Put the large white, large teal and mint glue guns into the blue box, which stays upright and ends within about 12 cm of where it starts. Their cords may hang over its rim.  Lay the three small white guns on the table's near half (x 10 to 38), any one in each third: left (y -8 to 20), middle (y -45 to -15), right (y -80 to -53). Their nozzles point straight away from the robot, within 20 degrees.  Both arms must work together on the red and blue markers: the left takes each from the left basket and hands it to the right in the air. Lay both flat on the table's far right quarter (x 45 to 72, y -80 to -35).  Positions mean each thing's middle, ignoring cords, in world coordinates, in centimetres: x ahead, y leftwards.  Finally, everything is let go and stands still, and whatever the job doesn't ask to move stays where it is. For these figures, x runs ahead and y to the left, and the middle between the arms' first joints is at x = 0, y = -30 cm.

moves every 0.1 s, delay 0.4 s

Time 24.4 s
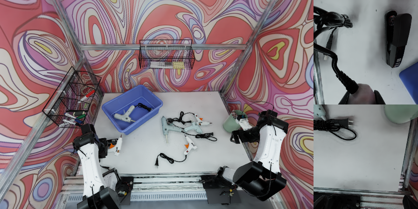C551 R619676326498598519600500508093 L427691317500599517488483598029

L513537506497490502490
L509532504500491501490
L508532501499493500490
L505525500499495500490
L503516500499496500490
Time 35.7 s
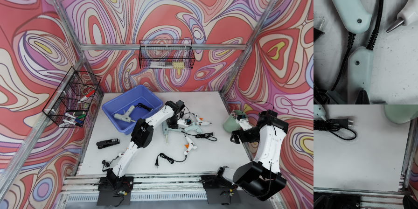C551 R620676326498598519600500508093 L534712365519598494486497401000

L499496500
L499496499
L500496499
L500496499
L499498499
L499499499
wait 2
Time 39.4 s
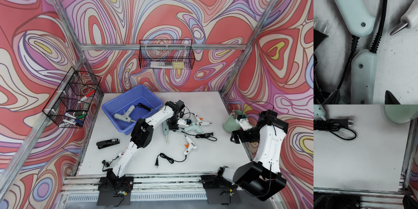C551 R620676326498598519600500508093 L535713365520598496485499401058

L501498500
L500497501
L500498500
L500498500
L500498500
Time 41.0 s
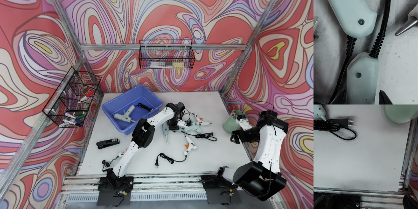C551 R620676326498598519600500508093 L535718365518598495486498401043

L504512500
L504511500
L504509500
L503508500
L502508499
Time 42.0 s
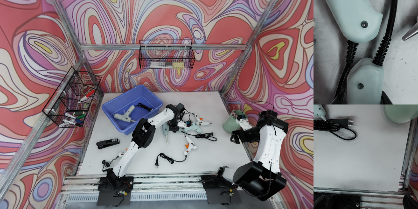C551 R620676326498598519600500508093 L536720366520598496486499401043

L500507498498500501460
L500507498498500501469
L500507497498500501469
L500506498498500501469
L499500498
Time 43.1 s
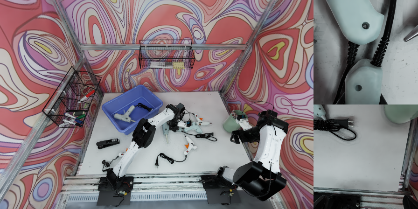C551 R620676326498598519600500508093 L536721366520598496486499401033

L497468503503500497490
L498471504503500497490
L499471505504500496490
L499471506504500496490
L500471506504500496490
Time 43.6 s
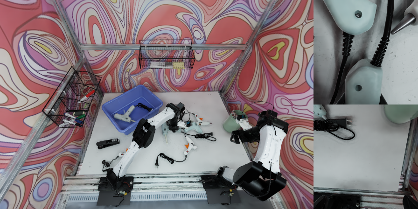C551 R620676326498598519600500508093 L534718364516598492486494401033

L501472505504501496490
L501473505504501496490
L501477505504501496490
L501481505504501496490
L502488504503500497490
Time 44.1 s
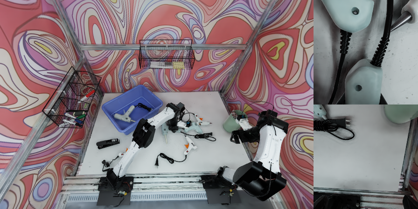C551 R620676326498598519600500508093 L534718363515598491486493401033

L501498503
L501506501
L501509501
L501508501
L501508500
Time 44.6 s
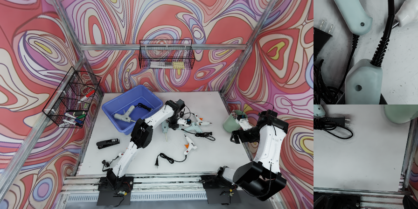C551 R620676326498598519600500508093 L534710364519598495485498401033

L500508499
L500508499
L499508498
L499508498
L499508498
L499506498
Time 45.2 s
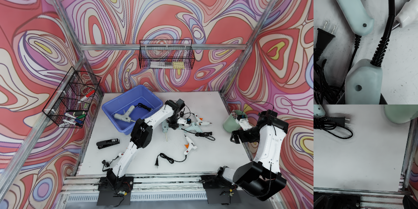C551 R620676326498598519600500508093 L535709365520598496486499401033

L499506498
L500491499501500499490
L500476499503500497490
L500449500507500492490
L501423500511500488490
L499398501515500485490
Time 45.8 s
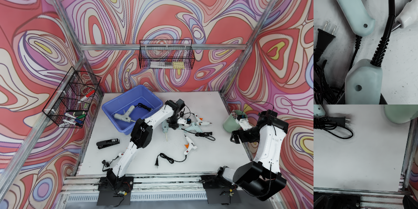C551 R620676326498598519600500508093 L535710365520598496486499401033

L497383502518500482490
L490381503519500482490
L482386504519500483490
L473394504520500484490
L467399504521500485490
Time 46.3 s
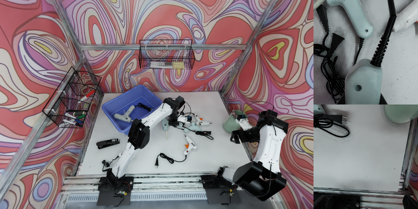C551 R620676326498598519600500508093 L535697365527596502486506401033

L461401506520495485490
L458402508518491485490
L457413514512478484490
L455426516506468484490
L457451517498459483490
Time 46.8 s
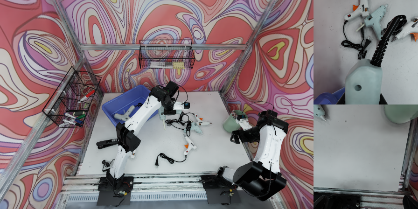C551 R620676326498598519600500508093 L528662368543588521491527404033

L460472520494455482490
L464492523489452483490
L465492526491450482490
L466472529500449478490
L466469529503448477490
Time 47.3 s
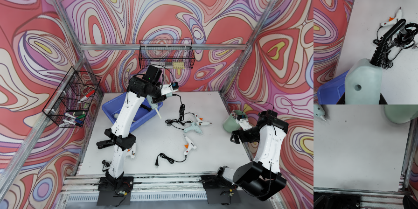C551 R620676326498598519600500508093 L512635375548576545526536410033

L466470530505448476490
L465469528506447475490
L464469528507447475490
L462467528508447475490
L459478532509447475490
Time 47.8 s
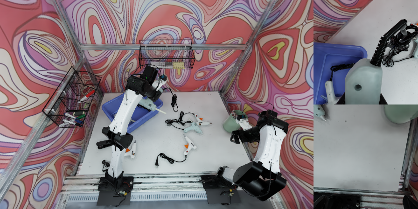C551 R620676326498598519600500508093 L500641383530581551575513435033

L456497534506447477490
L457528531498456485490
L460532530499465491490
L467538529497477498490
L472548524492487503490
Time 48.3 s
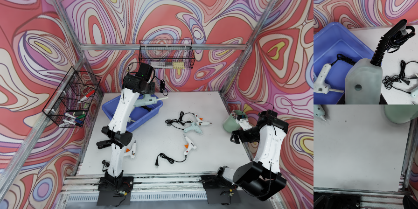C551 R620676326498598519600500508093 L489640393514577562599491490033

L477560520487493507490
L478573519483496509490
L480575516483498508490
L480568513485500507490
L481558511489501506490
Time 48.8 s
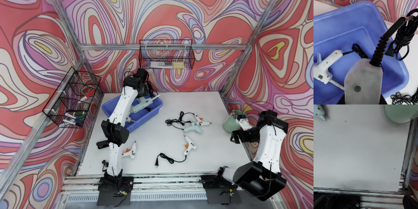C551 R620676326498598519600500508093 L474661402497586552596488526033

L482553513493501505490
L484549513495501504490
L486548514496501503490
L491538512
L495531509502501502490
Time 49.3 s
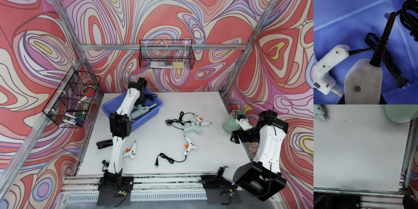C551 R620676326498598519600500508093 L467692407489595528595502530033

L497516506503501502490
L498507503502501503490
L496505501501501504521
L495504501500501505521
L495504501500500505518
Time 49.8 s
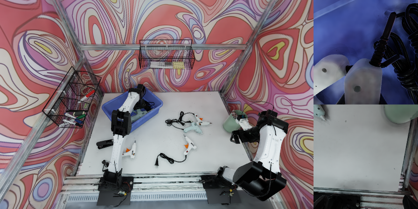C551 R620676326498598519600500508093 L464710410489597523595504530033

L495501502501500505500
L495501502501500504500
L497501501501500503500
L498502500
L499502499
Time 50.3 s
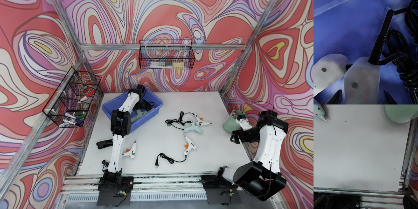C551 R620676326498598519600500508093 L463711410489597523596504529052

L500502498
L501502498
L501501498
hold
hold
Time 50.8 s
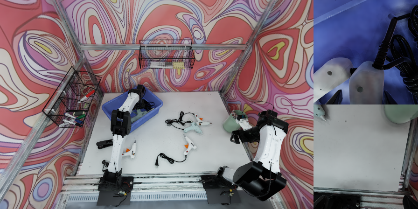C551 R620676326498598519600500508093 L462711411486596525595507529052

hold
L503485496
L505471493502500499500
L509446487505500498500
L512421483509500498500
L513399481512499497500
L513389480514498496500
L525406474509505497508
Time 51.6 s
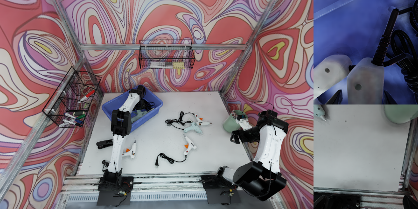C551 R620676326498598519600500508093 L463712409485596523596508528052

L537431464503513498508
L552470457495524501505
L563496455491532502500
L567508458491537501500
L568511461492539499500
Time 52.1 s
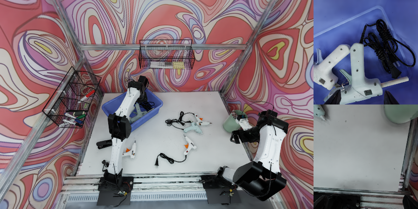C551 R620676326498598519600500508093 L472681405490593536597501524058

L568508466495539497500
L571506470497540494500
L573509471498541493500
L574516471498541494500
L575523472498541494500
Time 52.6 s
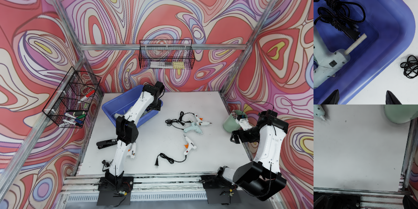C551 R620676326498598519600500508093 L498684388499597526598506481060

L576527472499542494500
L578523474501542492500
L580516474503542490500
L570509479504536489500
L558506481503531490500
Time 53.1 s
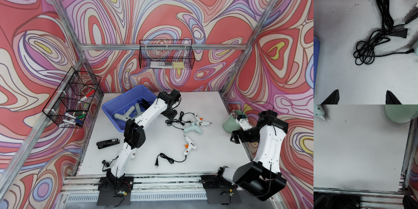C551 R620676326498598519600500508093 L525691374514597519576502435060

L534502489502520492500
L518497496500511494500
L506495499499505496500
L504494501499502496500
L503496500498502496500
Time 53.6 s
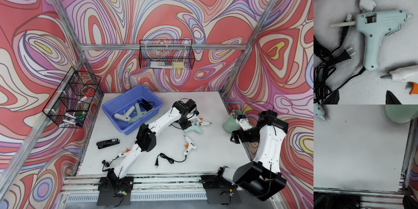C551 R620676326498598519600500508093 L552700363527596512538500408060

L502496500498501496500
L502496501498501497500
L501497501
L501495501
hold
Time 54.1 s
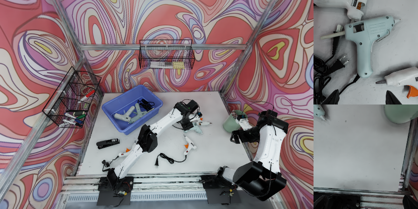C551 R620676326498598519600500508093 L554700362530595510532500405060

hold
hold
hold
L500502500
L499503500
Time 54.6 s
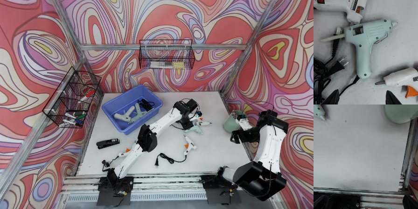C551 R620676326498598519600500508093 L555699362533594509531498405060

L500503500
L499503500
L499502500
hold
hold
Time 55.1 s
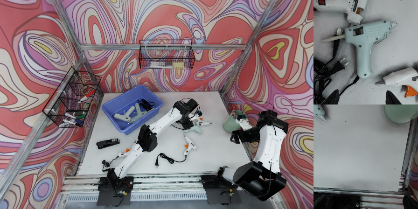C551 R620676326498598519600500508093 L555698362533594509531498405060

L502508501
L505516502
L511528504500499500500
L516537506
L518541506
L517540507501498499500
L517533505502498499500
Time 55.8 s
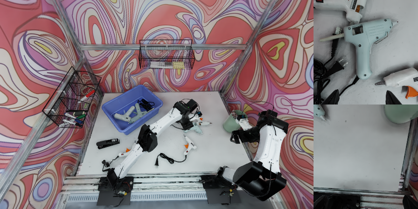C551 R620676326498598519600500508093 L555700363532594508531498405060

L518526505502498498500
L516520504502498498500
L515514504503498498500
L512506504503498498500
L509508503502498498500
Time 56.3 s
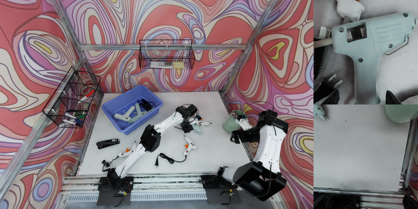C551 R620676326498598519600500508093 L558716365530595507531497405060

L507508501
L505508499
L503508498
L502508497
L502508497
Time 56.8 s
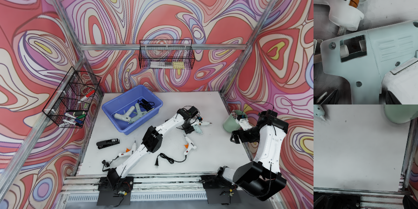C551 R620676326498598519600500508093 L562720366532594509531498405060

L502508497
L501508497499498502460
L500508496499498502460
L500508495499499502460
L499508495498500502472
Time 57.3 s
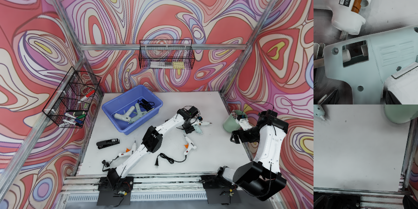C551 R620676326498598519600500508093 L563720367534594510531499405060

L499508495498500502472
L499508495498500502472
L497501494
L496495493
L493484491
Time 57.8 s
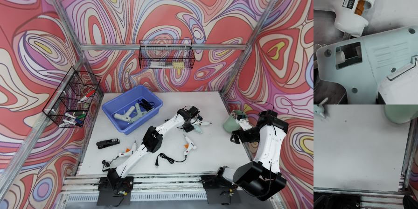C551 R620676326498598519600500508093 L563720367534594511533499406030

L490473489
L489468488
L489463489
L491463494
L493464497
L495464500503500497490
L496464501503500497490
L497464503504500497490
L500464505505501496490
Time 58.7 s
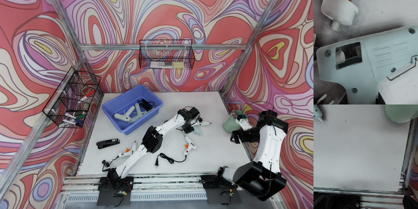C551 R620676326498598519600500508093 L561720364530595508533497406030

L500465505505501495490
L503466506505501494490
L505472507505501494490
L505485507504501496490
L503499506
